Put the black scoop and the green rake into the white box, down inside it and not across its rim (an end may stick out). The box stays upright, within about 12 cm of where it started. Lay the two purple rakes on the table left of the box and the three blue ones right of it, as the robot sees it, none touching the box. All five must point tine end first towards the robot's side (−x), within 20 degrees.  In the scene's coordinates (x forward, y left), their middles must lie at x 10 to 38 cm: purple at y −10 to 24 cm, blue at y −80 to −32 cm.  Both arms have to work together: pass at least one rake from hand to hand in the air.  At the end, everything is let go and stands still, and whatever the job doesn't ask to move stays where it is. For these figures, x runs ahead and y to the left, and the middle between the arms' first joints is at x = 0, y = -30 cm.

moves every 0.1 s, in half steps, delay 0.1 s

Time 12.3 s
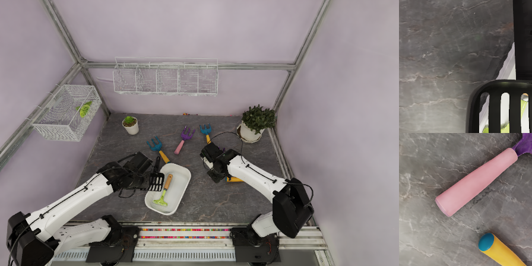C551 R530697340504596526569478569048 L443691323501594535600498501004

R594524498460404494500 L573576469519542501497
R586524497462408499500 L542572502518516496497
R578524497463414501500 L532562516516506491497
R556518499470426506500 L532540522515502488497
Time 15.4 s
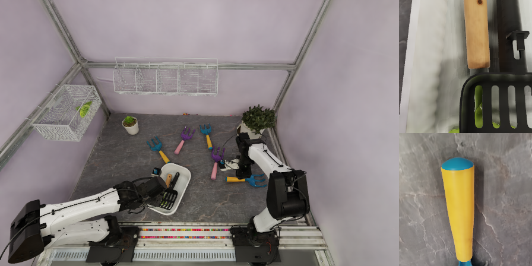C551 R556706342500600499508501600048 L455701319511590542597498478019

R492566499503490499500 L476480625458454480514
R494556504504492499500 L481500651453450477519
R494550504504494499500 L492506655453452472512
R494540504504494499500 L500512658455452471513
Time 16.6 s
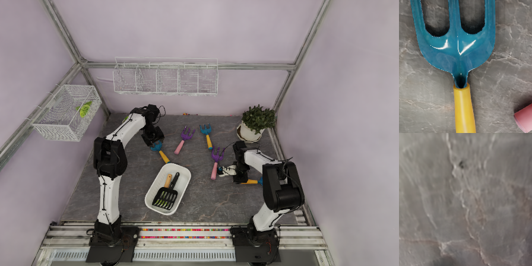C551 R555720343500600501504499600048 L445701385512599505583488555051

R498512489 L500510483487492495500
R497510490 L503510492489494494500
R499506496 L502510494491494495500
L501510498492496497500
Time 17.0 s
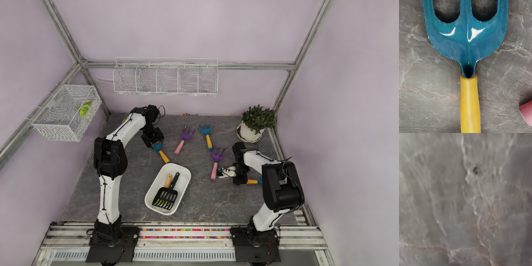C551 R555721342501600500503500600048 L445701383512599501581489557051

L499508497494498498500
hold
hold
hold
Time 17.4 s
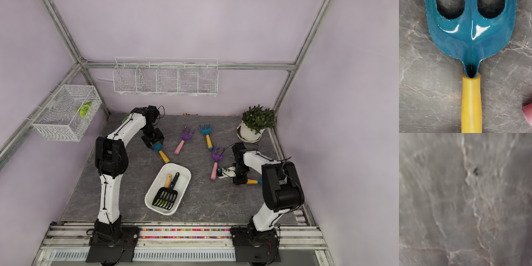C551 R555721342501600500502500600048 L445702382514599497580490559051

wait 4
R501468498 L505514498497500501500
R501436498 L512528496492500504500
R520422499500504500505 L522542491485500505500
R537416505504508501505 L530550488478500507500
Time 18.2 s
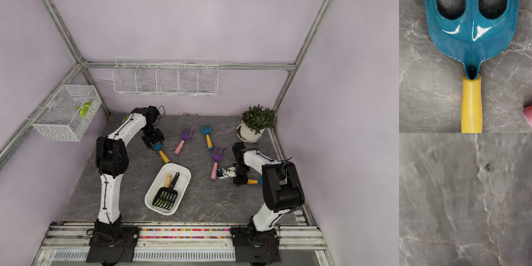C551 R555719341501600498502502600049 L446704383514599496580492560051

R572434496502512501505 L530552481480500508500
R600454488498516499500 L527552480485500507500
R588482487500512500500 L514548480490500505500
R562504493502506501500 L508546484492500504500
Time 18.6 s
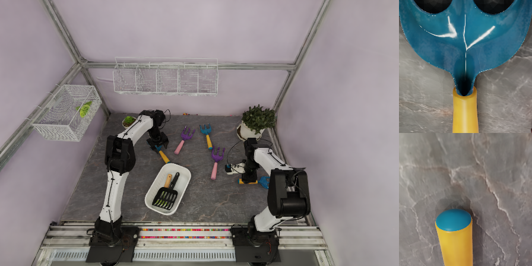C551 R567711341501600498511502599055 L450712382511599488580498560051

R530532500 L505546487495500502500
R512554502 L505544491
R504554508 L505536491
R503544514506500500500 L507532494
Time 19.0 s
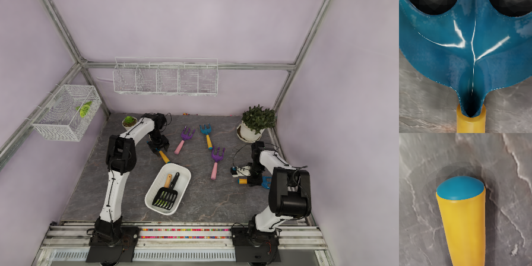C551 R572717339501600496512504599055 L450717381511598486580500560051

R504520518508500501500 L507524494
R504506518508500501500 L507518494
R504500512506500500500 L505516491
R502500507 L506514489
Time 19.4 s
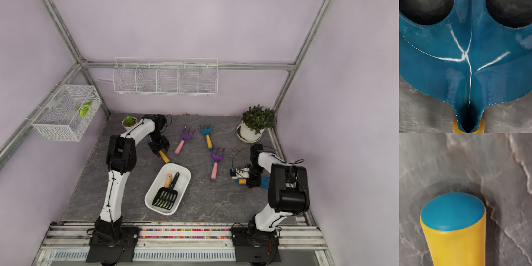C551 R572721340501600498511502599055 L450719381511598487580499560051

R502500505 L504514489
L504514489
L504512489
L504508495
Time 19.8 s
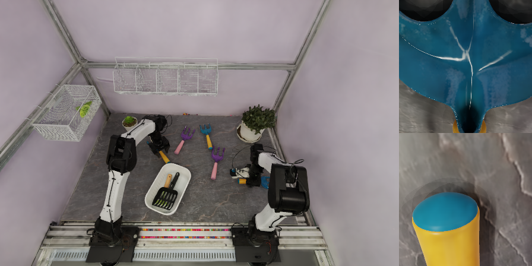C551 R572721340501600499511501599055 L450720380511598486580500560051

hold
hold
hold
hold
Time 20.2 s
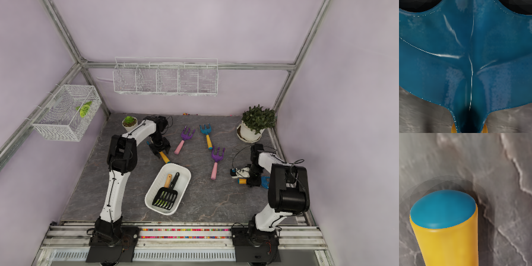C551 R573721340501600499512501599055 L451721380510598485580501560051

hold
R499498502499500502460 L499498502500500500460
R500498500499500502460 L499498502500500500460
R497498501499500502463 L499498502500500500467
R497498501499500502478 L499498502500500500480
